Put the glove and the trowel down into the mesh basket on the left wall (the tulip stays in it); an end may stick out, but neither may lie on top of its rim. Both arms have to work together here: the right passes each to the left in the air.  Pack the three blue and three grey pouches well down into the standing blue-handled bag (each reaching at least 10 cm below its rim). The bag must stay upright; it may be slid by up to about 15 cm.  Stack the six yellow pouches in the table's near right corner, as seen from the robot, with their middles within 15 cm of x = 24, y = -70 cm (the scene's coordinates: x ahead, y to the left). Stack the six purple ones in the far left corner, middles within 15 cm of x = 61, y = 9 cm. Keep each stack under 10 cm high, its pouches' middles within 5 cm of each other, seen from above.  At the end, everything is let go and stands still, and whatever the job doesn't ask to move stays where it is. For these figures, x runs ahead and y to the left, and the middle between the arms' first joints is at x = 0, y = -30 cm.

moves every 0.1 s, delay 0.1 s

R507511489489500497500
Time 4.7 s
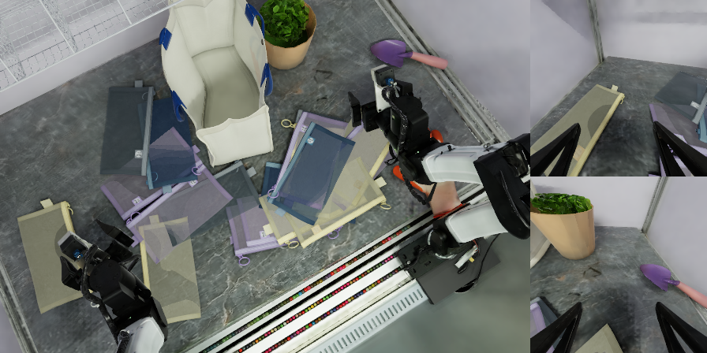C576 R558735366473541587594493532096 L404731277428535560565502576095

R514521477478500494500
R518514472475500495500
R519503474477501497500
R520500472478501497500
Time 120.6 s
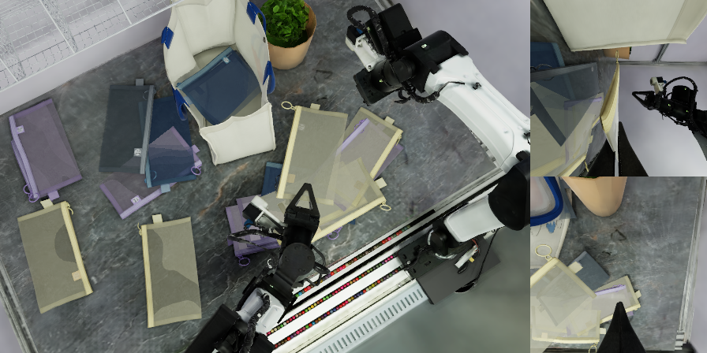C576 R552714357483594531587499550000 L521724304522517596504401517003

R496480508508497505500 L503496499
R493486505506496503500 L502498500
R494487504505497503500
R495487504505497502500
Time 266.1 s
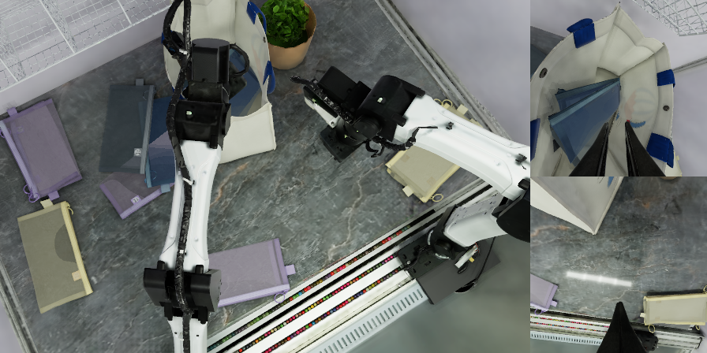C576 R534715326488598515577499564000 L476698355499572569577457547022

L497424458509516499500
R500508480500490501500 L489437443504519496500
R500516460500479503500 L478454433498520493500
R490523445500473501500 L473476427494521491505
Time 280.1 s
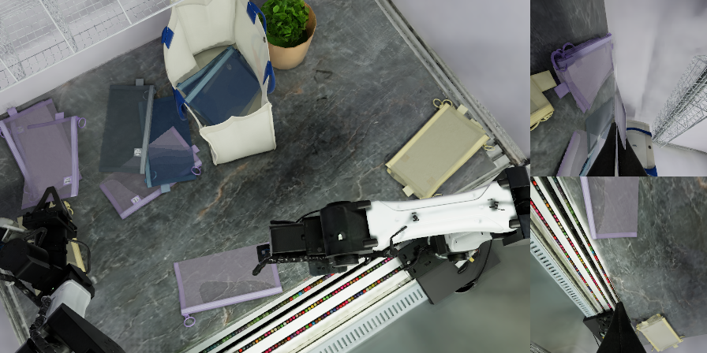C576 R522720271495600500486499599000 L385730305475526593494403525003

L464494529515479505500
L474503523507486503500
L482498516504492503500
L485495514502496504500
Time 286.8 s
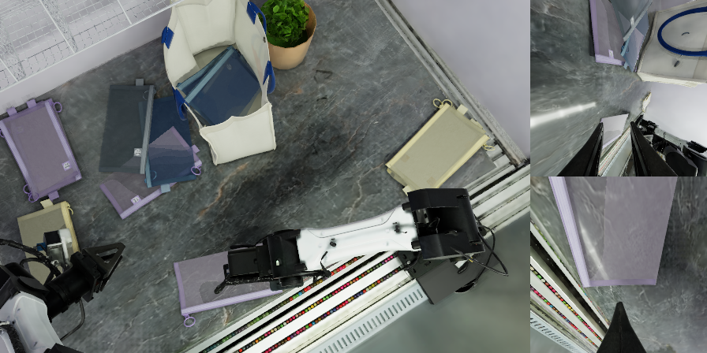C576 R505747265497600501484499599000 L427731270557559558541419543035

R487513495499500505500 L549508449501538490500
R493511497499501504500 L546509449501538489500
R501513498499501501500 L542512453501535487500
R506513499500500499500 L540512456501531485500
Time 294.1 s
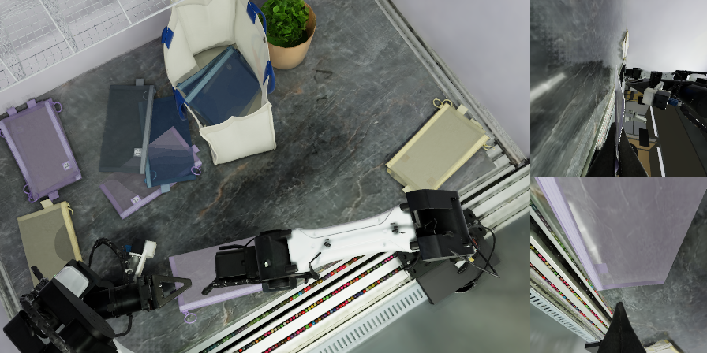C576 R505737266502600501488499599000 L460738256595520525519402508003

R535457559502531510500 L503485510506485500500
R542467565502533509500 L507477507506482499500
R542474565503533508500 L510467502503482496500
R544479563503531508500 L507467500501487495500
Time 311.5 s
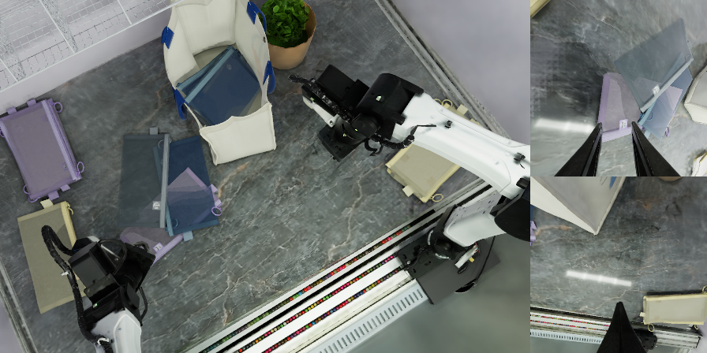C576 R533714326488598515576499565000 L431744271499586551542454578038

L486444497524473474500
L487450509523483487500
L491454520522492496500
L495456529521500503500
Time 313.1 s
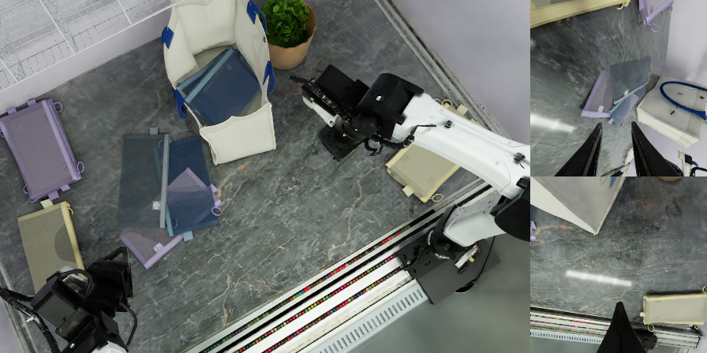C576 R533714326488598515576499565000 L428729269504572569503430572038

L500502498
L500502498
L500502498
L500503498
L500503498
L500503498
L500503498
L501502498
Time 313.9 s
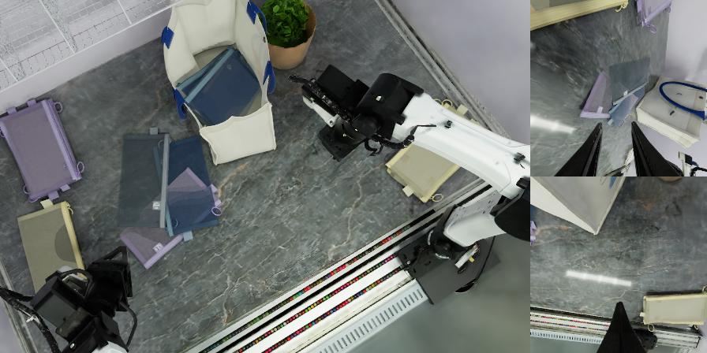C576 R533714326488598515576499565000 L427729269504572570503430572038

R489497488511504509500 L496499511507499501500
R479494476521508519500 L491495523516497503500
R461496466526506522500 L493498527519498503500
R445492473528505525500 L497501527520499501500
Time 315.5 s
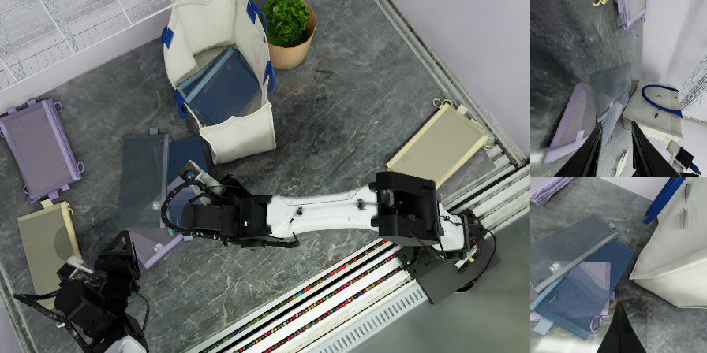C576 R466734308461568562572481566000 L427734279499549587499413549038

R430502539505502518500 L502502499
R436505549503501518500
R445510558500499517500
R450513559499497517500
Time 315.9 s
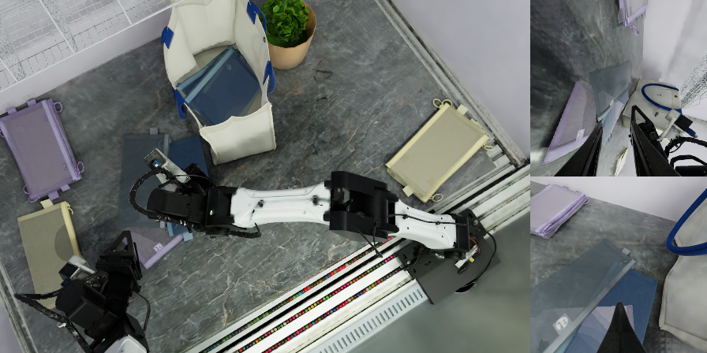C576 R445740319454560565576489564000 L428735279501549587499413549038

R463516547499497514500
R472517533500498512500
R482514516501499508500
R484510502502498507500
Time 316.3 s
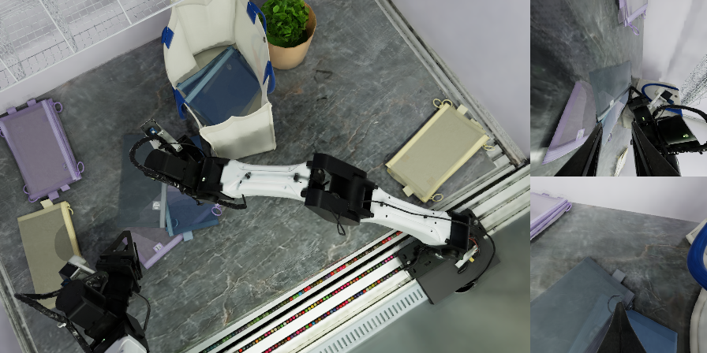C576 R438749337450558565577496563000 L428735279501549587499413549038

R488507498502498506500
R491511497501499504500
R496517496
R500522494500499500500
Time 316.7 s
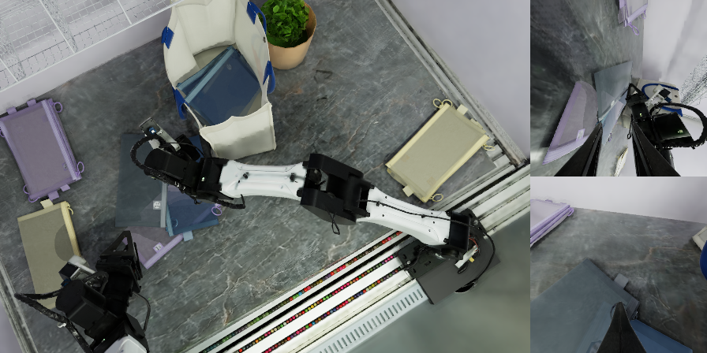C576 R436750337447555565577499564000 L428735279501549587499413549038

R501522494
R502521494
R503521494499499497500
R503521494499499496500
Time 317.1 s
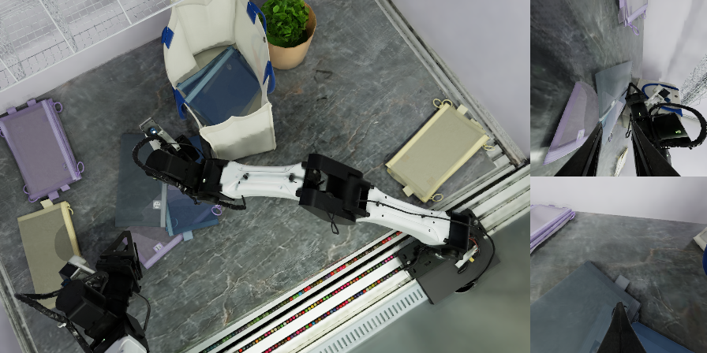C576 R435750338446552565577501563000 L428735279501549587499413549038

R503521494499499496500
R503521494499499496500
R503521494499499496500
R503520494499499496500
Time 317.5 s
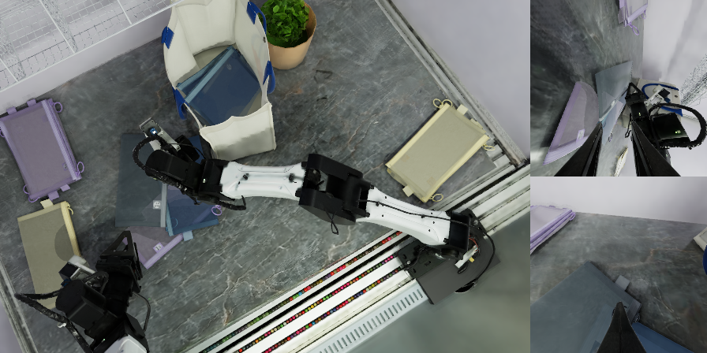C576 R435750338446552566577501563000 L428735279501549587499413549038

R504519495499499496500
R504519495498498495500
R504519495498498495500
R505518495498498495500
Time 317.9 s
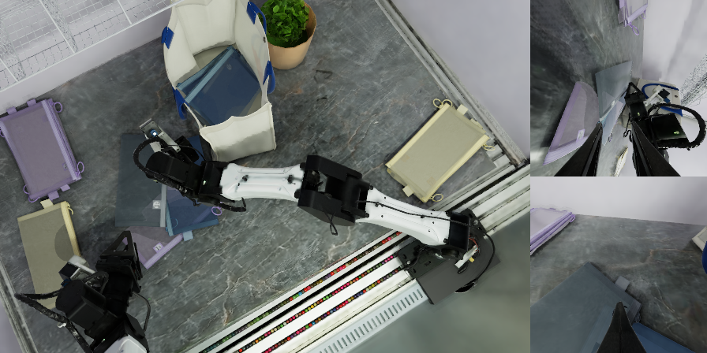C576 R435750338445550567578501563000 L428735279501549587499413549038

R504517495498498495500
R505517495498498495500
R505517495497498494500
R505517495497498494500
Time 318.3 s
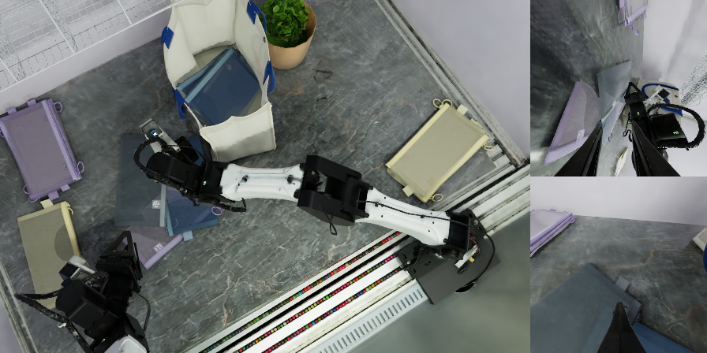C576 R435750338445549567578502563000 L428735279501549587499413549038

R505517495497498494500
R505517495497498494500
R505516495497498494500
R505516495497498494500
R505516495497498494500
R505516495497498494500
R504514496497498494500 L496502516502498503500
R503511496497498494500 L493505531505497505500
R503511496497498494500 L495512528505498504500
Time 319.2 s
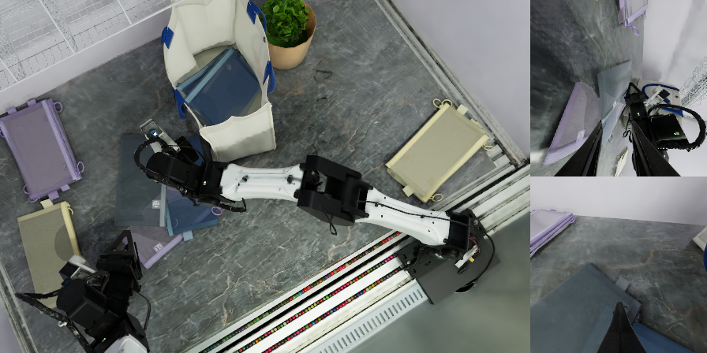C576 R435750338445550567578502563000 L428736280500549587500413549038

R503511496498498494500 L493514519505498503500
R503511496498498495500 L490508512506498504500
R503511496498498495500 L492510508505499504500
R503511496498498495500 L497520503502499500500
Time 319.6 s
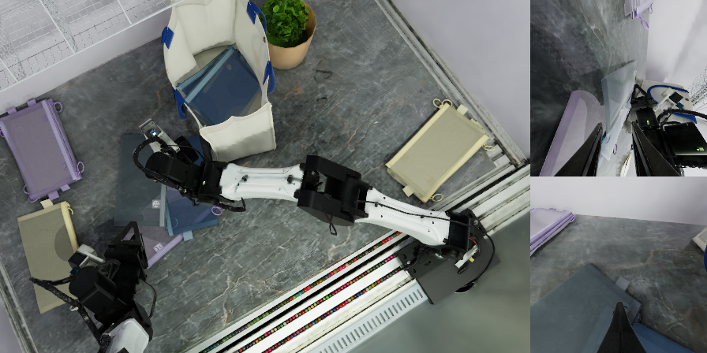C576 R435750338445550567578501563000 L428743285500549587501413549038

R503511496498498495500 L500526500499499498500
R503511496498498495500 L500519500
R503511496498498495500 L498508501
R503511496498498495500 L499509503499498498500
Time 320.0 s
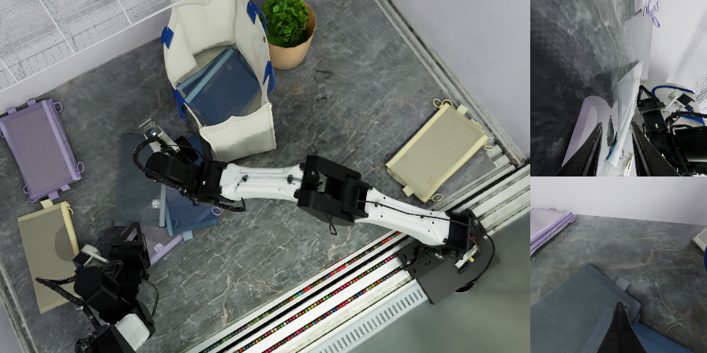C576 R435750338445550567578501563000 L428748285501548588501412548038

R503511496498498495500 L498509507498497498500
R503511496498498495500 L498509512498497498500
R503511496498498495500 L498509515497497498500
R503511496498498495500 L499512514496498497500
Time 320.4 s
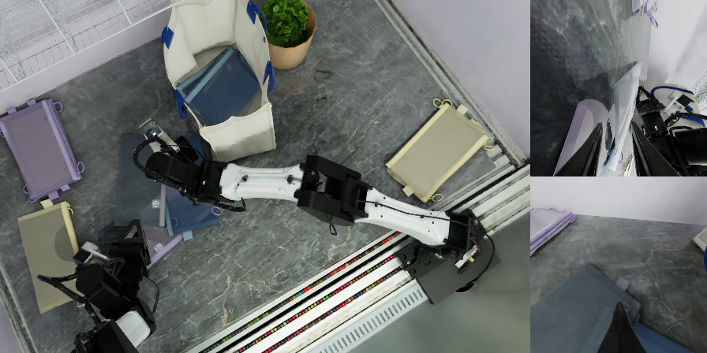C576 R435750338445550567578501563000 L428748287500547588501412547038

R503511496498498495500 L500514513495498496500
R503511496498498495500 L501508509494498495500
R503511496498498495500 L502503505493498494500
R503511496498498495500 L500488508497499496500
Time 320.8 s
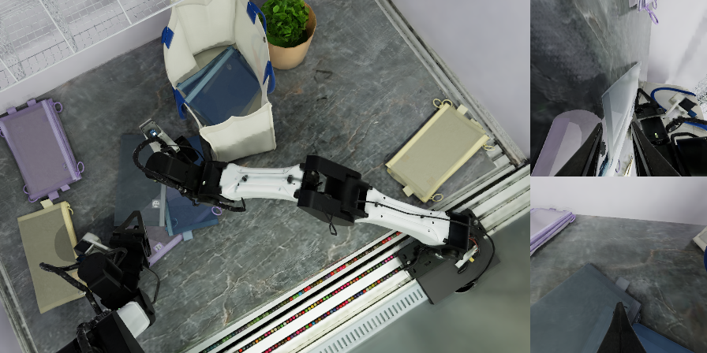C576 R435750338445550567578501563000 L428748292500548588501412548038

R503511496498498495500 L498474512502499499500
R503511496498498495500 L496465518513500502495
R503511496498498495500 L495462520522500504495
R503511496498498495500 L498481514519500501492
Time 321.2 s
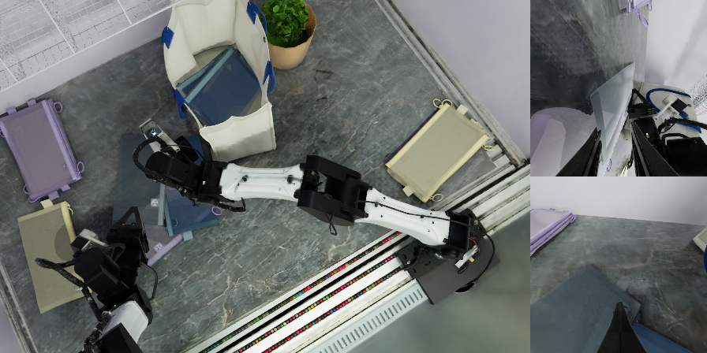C576 R435750338445550567578501562000 L428743293499547588500412547035

R504512496498498495500 L501495510516501499492
R504512496498498495500 L501493509513501499492
R504512496498498495500 L500489508510501500492
R504512496498498495500 L500487507508501501492
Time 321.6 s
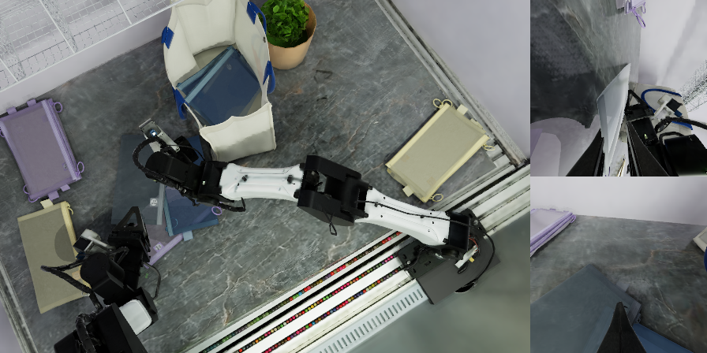C576 R434750338445550567578501563000 L428744294499539592498408539024

R504511496498498495500 L500487507507502501492
R504511496498498495500 L500487507507502501492
R504512496498498495500 L499486508507502502493
R504512496498498495500 L499486508507502502494
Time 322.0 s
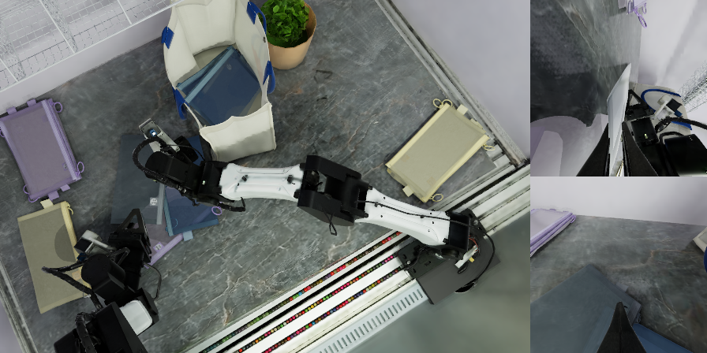C576 R434750338445550567578501563000 L428745294499539592496408539013

R504512496498498495500 L499485508507502503495
R504512496498498495500 L499485507507502503495
R504513495498498495500 L499486507506501503495
R505514495498498494500 L499489505505501502495
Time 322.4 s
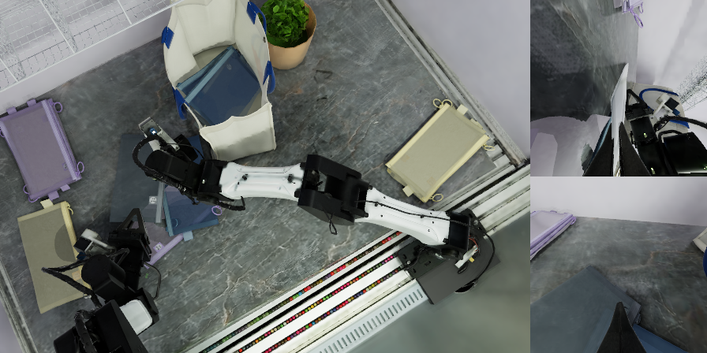C576 R434749338445550567578503563000 L428744295499536593498407536005

R506516494499498493500 L500493504
R506517493499498493500 L500497503
R507519492499498492500
R507519492499498492500
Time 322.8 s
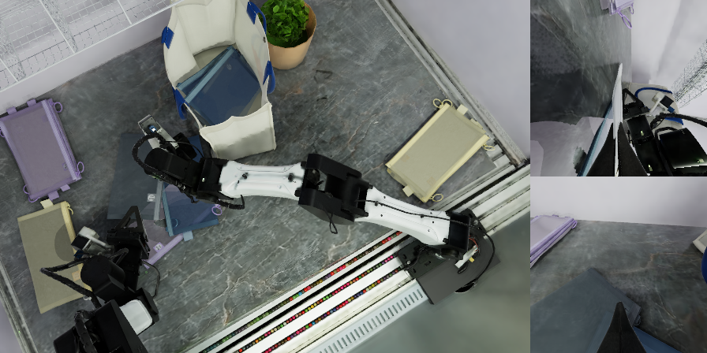C576 R434748339444549567578504562000 L427741296498533595500405533003

R502508494500498495500 L501498502500501498506
R497497495500498497500 L501496501
R506474489502499506500 L501480501505501498500
R514452483503500515500 L502464501510501498500
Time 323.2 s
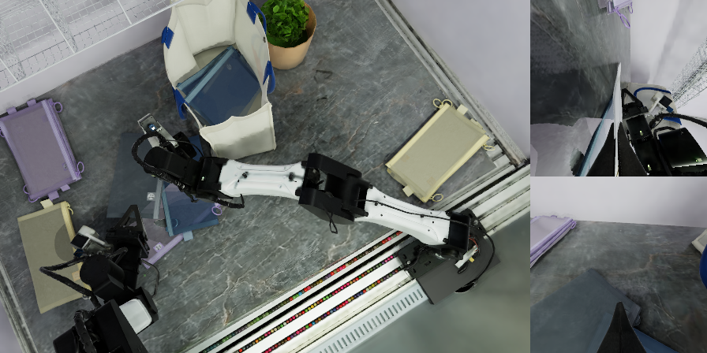C576 R434748339444549567578504562000 L427741296499532595499405532003

R527444469504501510500 L501452500513500499500
R531443458505501501500 L496444498516497502500
R531437444506500494500 L494455497513496503500
R533426437505499490500 L495465498511497504506
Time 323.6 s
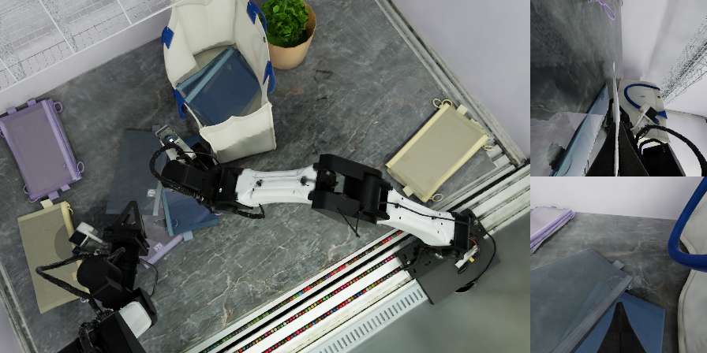C576 R446749329447555565577498564000 L429730298503522598497403522004

R540402451504500496500 L496494495501496501500
R550396466501501500500 L495512493495496498500
R562398487497504505500 L494515493494495498500
R565403500494505508500 L494515493494495499500
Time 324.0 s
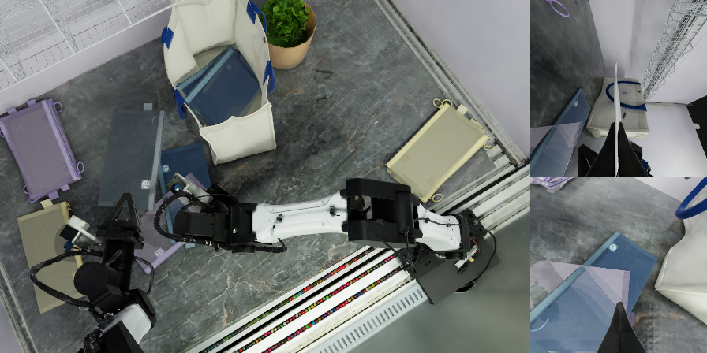C576 R463743305457570558565480573000 L429721299504511599501401511003

R568413506490506509500 L494515493494495499500
R569421509488506509500 L495515493494495499500
R570429513486507509500 L496513494495496499500
R572435515485507508500 L497508496497498500500
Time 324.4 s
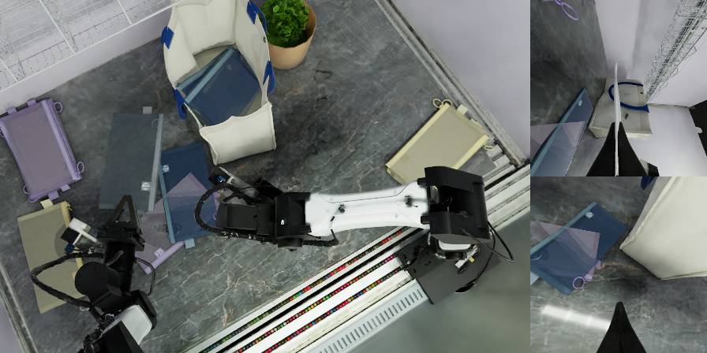C576 R491730303468581548564481575000 L429724298502515599499401515003

R573440514484507507500 L498503498
R574444512484506506500
R571449516482506504500
R568454521482505502500
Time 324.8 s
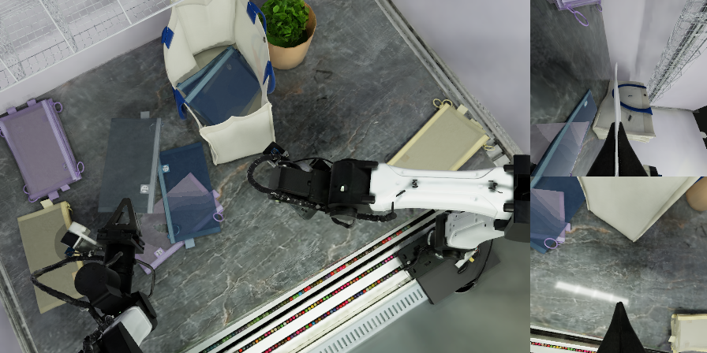C576 R518722305480593531568491573000 L428725297500517599499401517003

R544468549486508500500
R521479572491508499500
R498479562499504505500
R488478539506499509500
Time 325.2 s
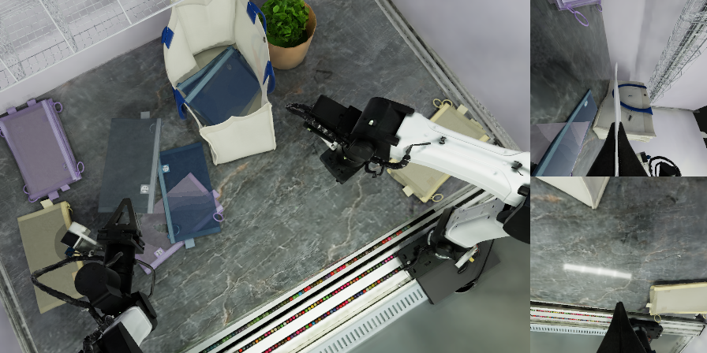C576 R537722319498600508578497563000 L428725297500517599499401517003

R486469518511496513500
R484464517514497515500
R484464521515499515500
R484464523516500515500
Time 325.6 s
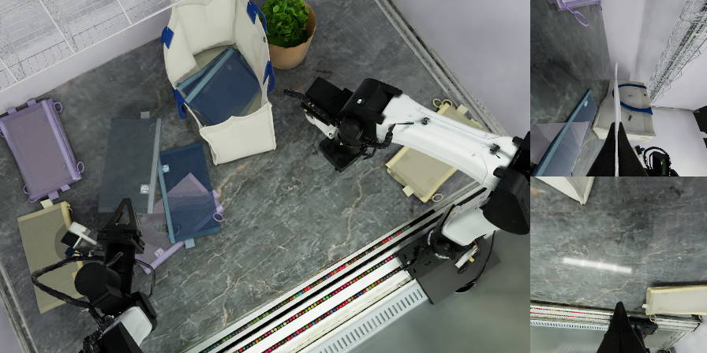C576 R538724321501600502576498565000 L428725297500517599499401517003

R485466522515501514500
R489473517513501512500
R493483512509501508500
R497493508505501504500
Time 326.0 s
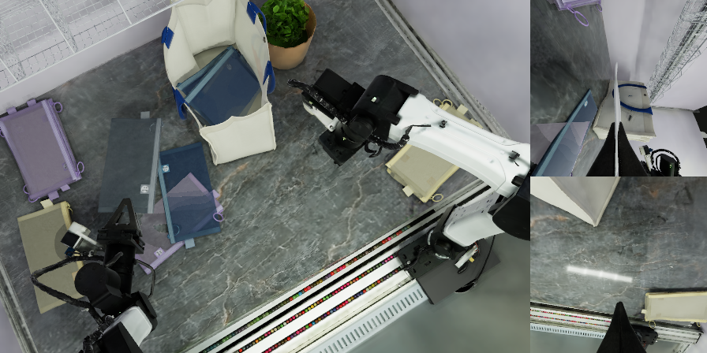C576 R534716324490599511576500566000 L428725297500517599499401517003

R498499505
R500501502
hold
hold
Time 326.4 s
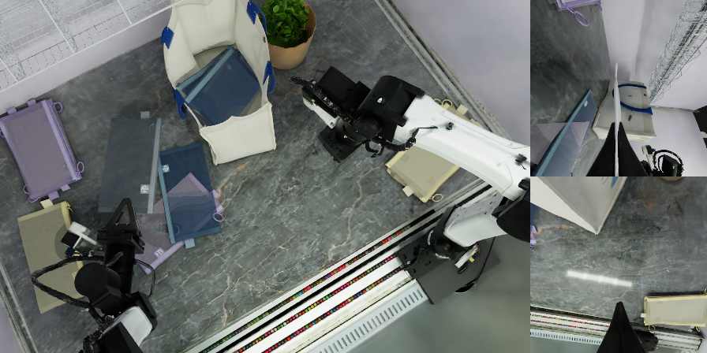C576 R533715325487598515576500565000 L428725297500517599499401517003

hold
hold
hold
R501502499
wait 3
L502492495496499503500
L504483491492498506500
L505467488493498510500
L506464488494498512500
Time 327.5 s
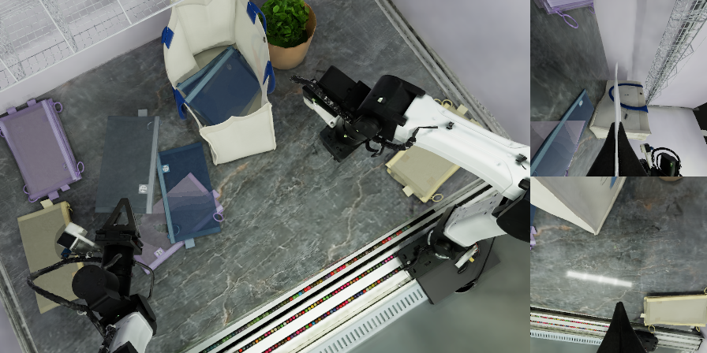C576 R533715326487598515576500565000 L429717295499515599504401515003

L504468490492497511500
L502468492492496512500
L502463496492496513500
L502459497492496514500
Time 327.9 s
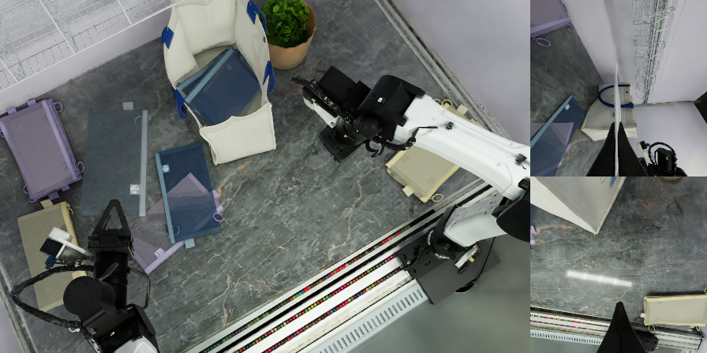C576 R534715326488598515576500565000 L430700291493513599519403514003

L502458501490496514500
L503457503489496514500
L508458509487498513500
L512460512485500513500
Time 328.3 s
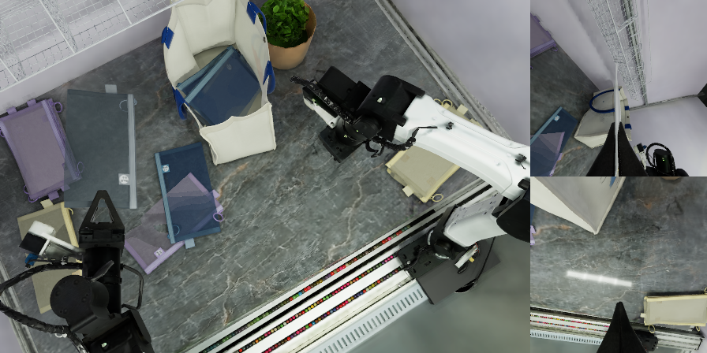C576 R534715326488598515576500565000 L431680292487512598534407516003

L519465518484503513500
L524472523482505513500
L531486529479508511500
L535494532477509510500
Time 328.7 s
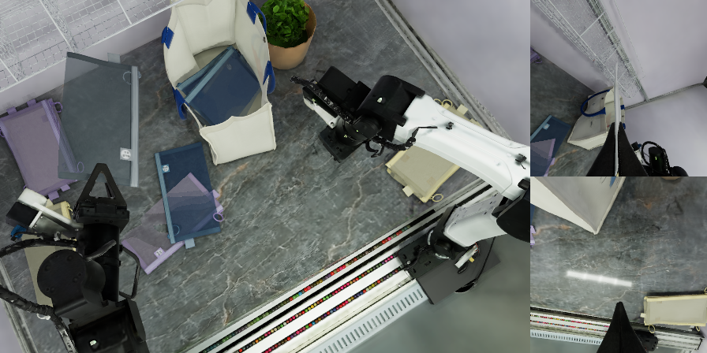C576 R534715326488598515576500565000 L439661298491517598548415519003

L538500532477510510500
L540504531477511511500
L539510529477510511500
L538514528477510511500
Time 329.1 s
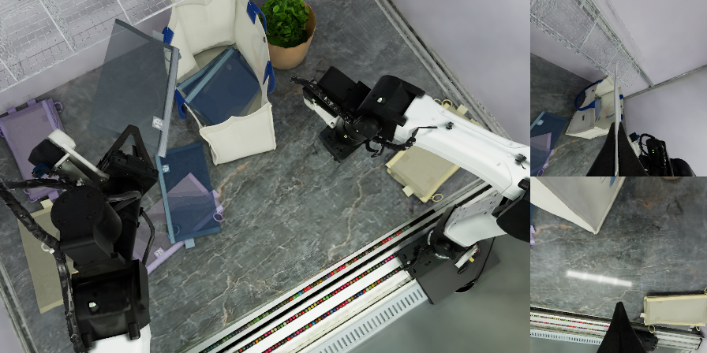C576 R534715326488598515576500565000 L452653310501531595559423524003

L538519527477509512500
L539523527477509512500
L538532528477510511500
L537539528477510510500
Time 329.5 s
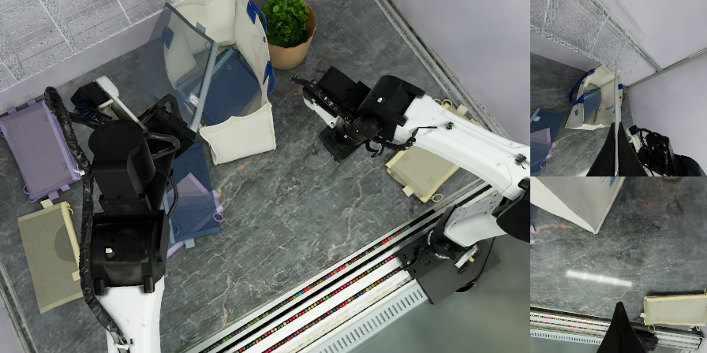C576 R534715326488598515576500565000 L466652321508545589569433527003

L527553525477507507500
L520561522478506505500
L510565522479503505500
L505562527482501505500
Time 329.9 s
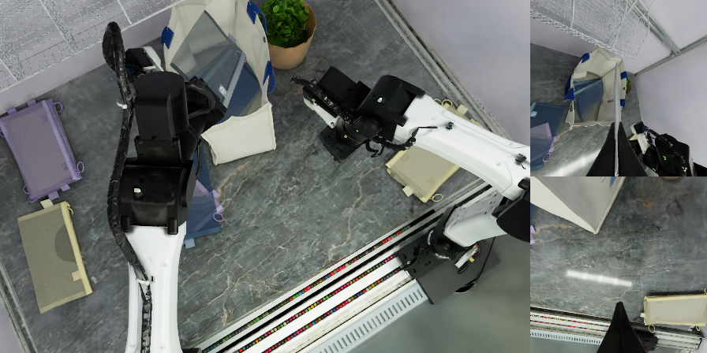C576 R534715326488598515576500565000 L474664331512560579575442532003

L502555534487500505500
L500552537490499506500
L501550539493500507500
L502548541495500508500
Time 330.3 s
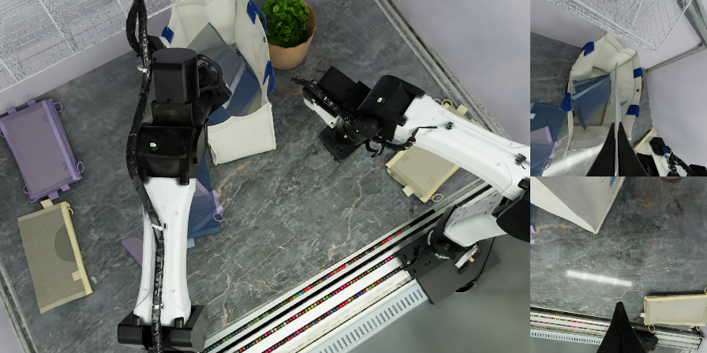C576 R534715326488598514576500565000 L474679342510568573576448539003

L509555533494502508500
L516561525493504508500
L515548512493504506500
L511533508495503505500
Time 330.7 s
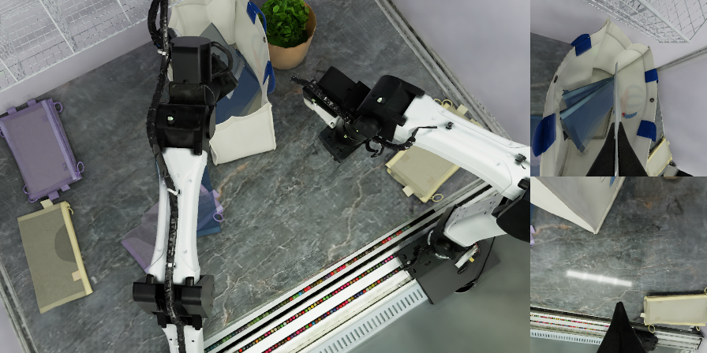C576 R534715326488598514576500565000 L476692352507572570579453540003

L505520505497501504519
L502515504498500503519
L503515503497500503512
L503517501496501502500
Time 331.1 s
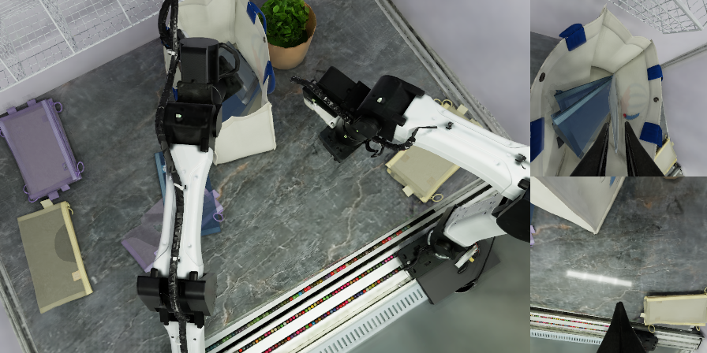C576 R534715326488598514576500565000 L477695353507572570580455539021

L504517501496501502500
L503513500497501501500
L502507499
L500502498
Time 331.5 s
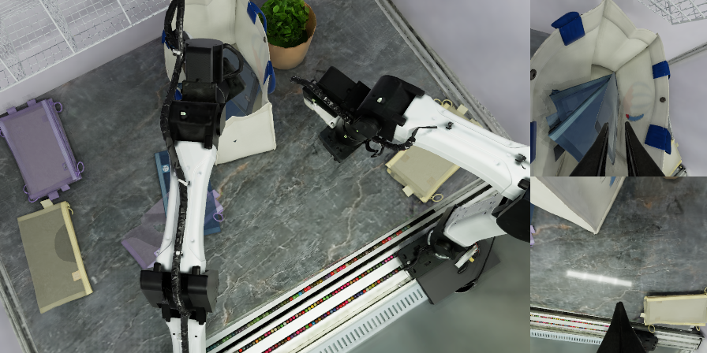C576 R534715326488598514576500565000 L478699354506573568581457540021

L499501498
L499501498
L499501498
L500501498
hold
L499498499
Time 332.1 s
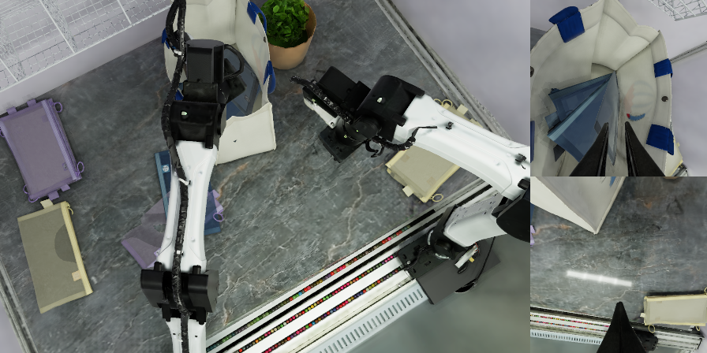C576 R534715326488598514576500565000 L478700354506574567581458540021

L499496499
L500495500
L500495500
L500495500
L500495500
L499480497504500500500
L499465494506500500500
L497448486509499498500
L496432479512499496500
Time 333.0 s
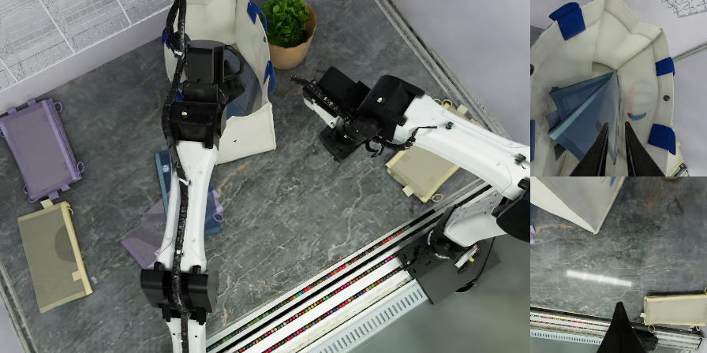C576 R534715326488598514576500565000 L478699353506574567581458540021

L493423471514496494500
L492426466514494492500
L494448463510490490500
L495467462507486488500
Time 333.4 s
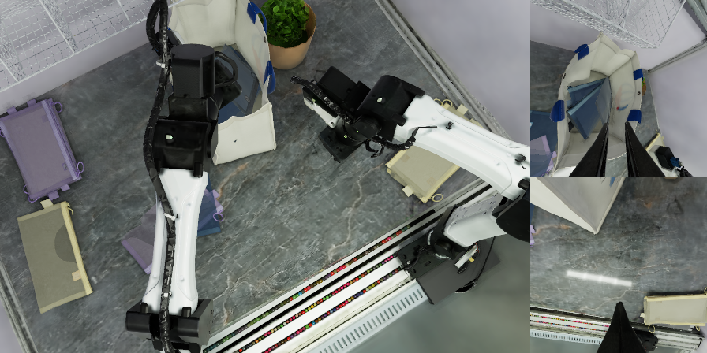C576 R534715326488598514576500565000 L477678343507566575579450536021

L497486461505484487500
L498493460505483487500
L501498461506483486506
L501499464508483486506
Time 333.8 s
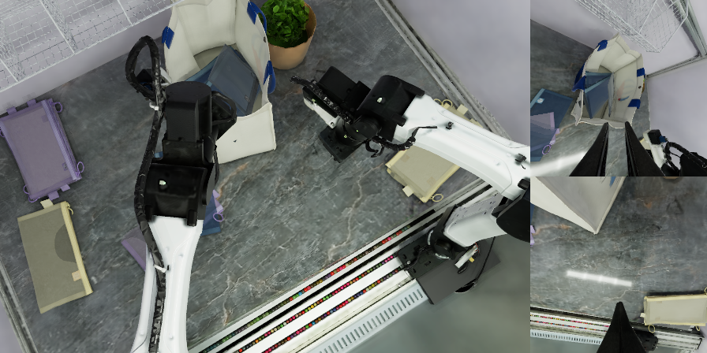C576 R534715326488598514576500565000 L475676328502565576568444547023

R496499491513492502500 L498505468510483485506
R493498481525484505500 L497511471511482485500
R477501475531475505500 L496519474511482485500
R459497482532470507500 L496521477512482485500
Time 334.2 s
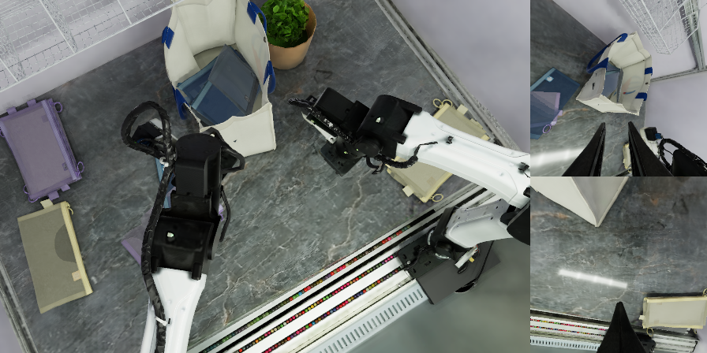C576 R534719319488597521568493573000 L475683314498563578554435554030

R438501498529471504500 L495525479513482484505
R429509505525473500500 L494527479514481483505
R423511509523476497500 L493530479516481483505
R419505510522477498500 L493532479516480482500
